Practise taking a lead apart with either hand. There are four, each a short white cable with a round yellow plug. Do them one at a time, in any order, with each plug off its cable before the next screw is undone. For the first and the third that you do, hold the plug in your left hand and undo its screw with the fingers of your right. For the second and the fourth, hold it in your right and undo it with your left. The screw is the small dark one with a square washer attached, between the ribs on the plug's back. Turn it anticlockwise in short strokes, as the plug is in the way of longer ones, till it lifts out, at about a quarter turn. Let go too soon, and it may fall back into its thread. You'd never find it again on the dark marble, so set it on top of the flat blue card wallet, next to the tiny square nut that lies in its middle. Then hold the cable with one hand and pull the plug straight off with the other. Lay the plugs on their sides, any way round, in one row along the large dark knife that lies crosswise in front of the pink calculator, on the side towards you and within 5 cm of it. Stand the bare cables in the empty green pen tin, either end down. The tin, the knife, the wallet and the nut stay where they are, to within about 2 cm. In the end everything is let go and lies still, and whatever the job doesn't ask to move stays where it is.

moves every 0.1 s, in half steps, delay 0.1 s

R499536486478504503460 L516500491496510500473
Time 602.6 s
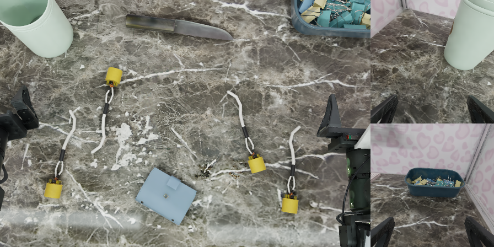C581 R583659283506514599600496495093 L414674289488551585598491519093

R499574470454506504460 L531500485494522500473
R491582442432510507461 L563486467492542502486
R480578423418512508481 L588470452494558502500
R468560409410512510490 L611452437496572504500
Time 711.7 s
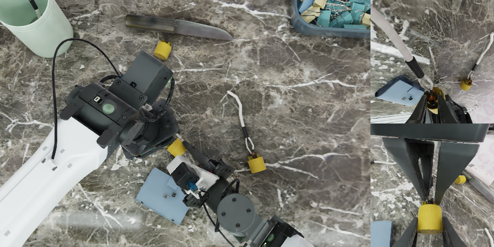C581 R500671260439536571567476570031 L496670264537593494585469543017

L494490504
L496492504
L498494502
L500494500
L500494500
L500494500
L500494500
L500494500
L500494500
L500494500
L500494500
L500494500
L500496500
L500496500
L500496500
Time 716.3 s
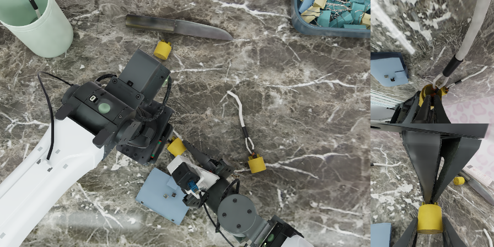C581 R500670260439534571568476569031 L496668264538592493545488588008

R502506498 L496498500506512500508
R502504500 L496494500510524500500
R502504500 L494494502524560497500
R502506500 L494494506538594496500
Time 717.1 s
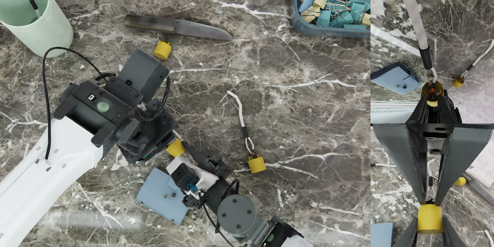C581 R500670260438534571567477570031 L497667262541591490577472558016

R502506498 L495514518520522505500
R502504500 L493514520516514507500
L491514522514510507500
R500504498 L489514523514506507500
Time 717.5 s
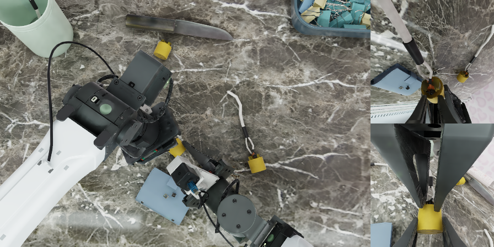C581 R500670260439534571568476570031 L498667261541590488582469548017

R500504498 L489514525514506507500
L489514527514504509500
L489514527514504509500
L489514527512500507500
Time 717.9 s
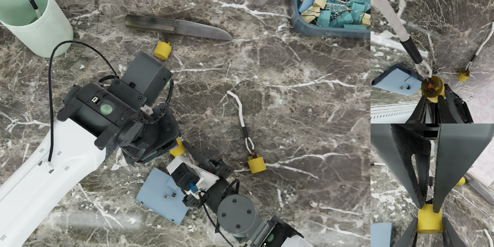C581 R500670260439534571568476570031 L498667261541590488583468546017

L491512522510500506500
L493512516506498506500
L494510510
L496508504
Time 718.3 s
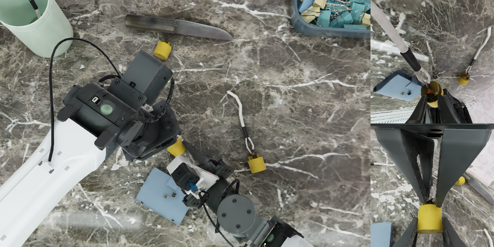C581 R500671260439534571568476569031 L497668264539592493584468543017

L496506500
L498504498
L498504496
L498502496
hold
hold
L500502496
L500502496
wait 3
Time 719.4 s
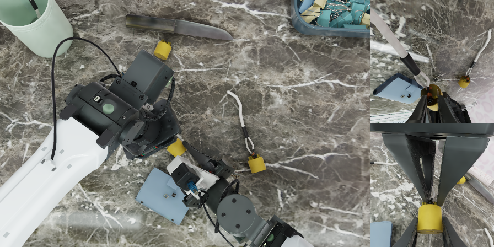C581 R500671260439535571568476570031 L497669264538592493585468543017

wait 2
L498500498498500500489
L498500498498500500489
L500500498498500500495
hold
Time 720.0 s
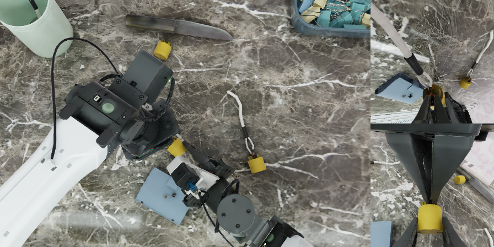C581 R500671260439535571568476570031 L496669264537593493585469544008

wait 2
L502498498486468501500
L500498498472434503500
L500498498462406504500
L500498498456392506500
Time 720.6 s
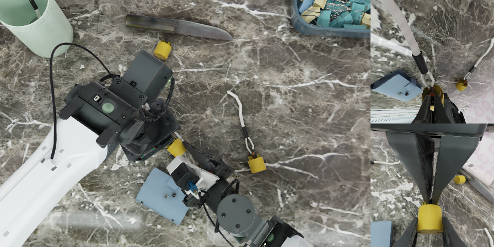C581 R500671260439535571568476570031 L496669264537593493577474558008

L500498498466418504500
L502496498478446501500
L502496498490470500500
L504496498494484498500
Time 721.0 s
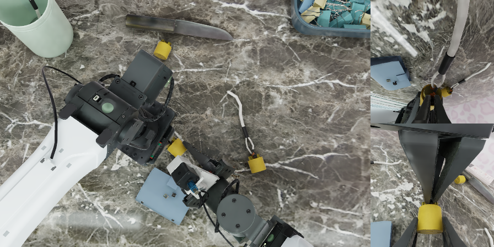C581 R500671260439535571568476570031 L496669264537593493551486585008

L502496500496490498500
L502496500498492498500
L502496500
L502498498
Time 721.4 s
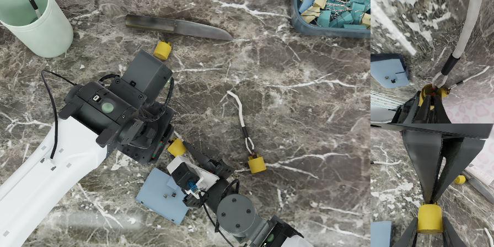C581 R500671260439535571568476570031 L496669264537593493547488588008

hold
L502496500
R498496500 L502494500
R498496500 L502494500
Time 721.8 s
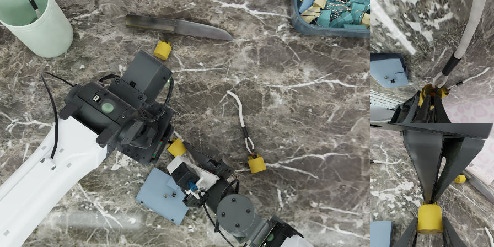C581 R500671260439536571568476570031 L496669264537592493545489588008

R498496500 L502494500
R500496502 L500494502
R500496502 L500494502
R500496502 L500494502
R498496500 L500496500
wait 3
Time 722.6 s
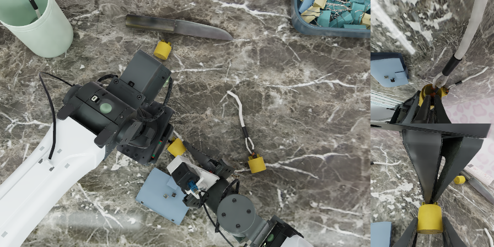C581 R500671260439535571568477569031 L496669264538592493545488588008

hold
hold
L500498500500502500510
L500496500500502500510
L498492500504510500507
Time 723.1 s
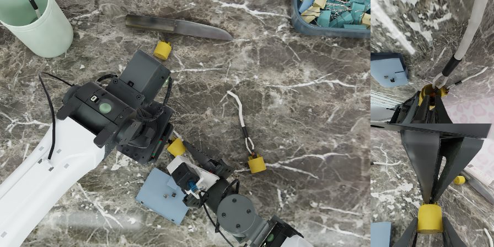C581 R500671260439534571568476570031 L496669264538592493545488588013

L498488500506518500500
L496488502518546497500
L494488504530572495500
L498494504532576494500
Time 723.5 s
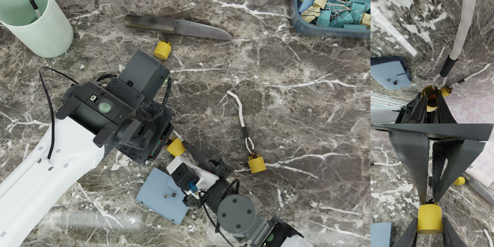C581 R500671260439534571568476570031 L496669264538592493555484582016

L502498504530572495500
L506500500522550497500
L508502500514530497500
L504502502508516500500
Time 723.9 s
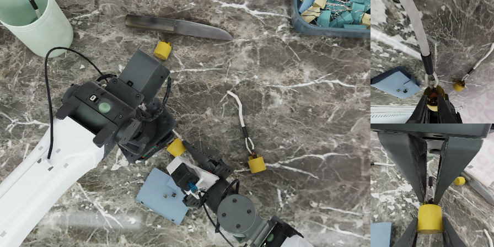C581 R500671260439534571568476570031 L496669264538592492576474559016

L504502500506508500500
L504502500504506500500
L504502502
L504498502
